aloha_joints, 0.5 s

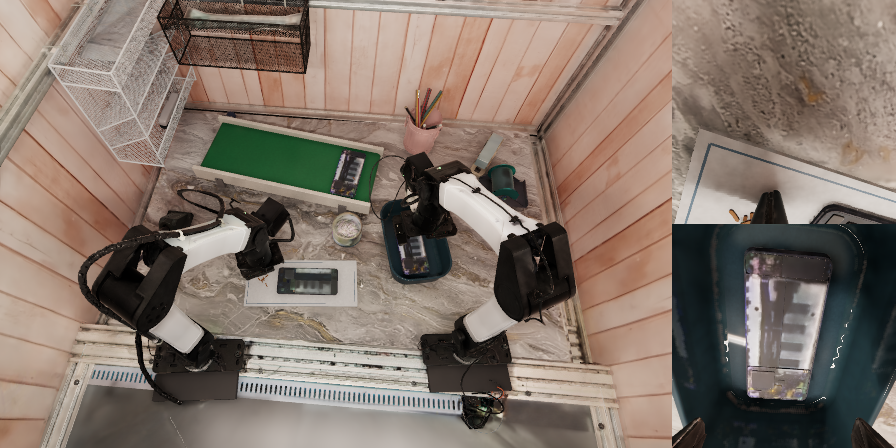R joints 21 90 65 -66 1 12, 247 -214 99, -2 -1 -100, 15 -99 0, 89. L joints -34 92 47 -44 0 -55, 205 167 16, 0 0 -100, 36 -93 0, 1. Camera -151 0 942, 46 -2 -89, -3 -100 0
[-0.598, 1.607, 0.814, -0.762, 0.003, -0.965, 0.01, 0.358, 1.568, 1.133, -1.150, 0.010, 0.203, 0.96]

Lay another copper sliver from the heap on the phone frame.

[-0.805, 1.560, 0.974, -0.954, -0.002, -1.197, 0.00, 0.358, 1.568, 1.133, -1.150, 0.010, 0.203, 0.97]
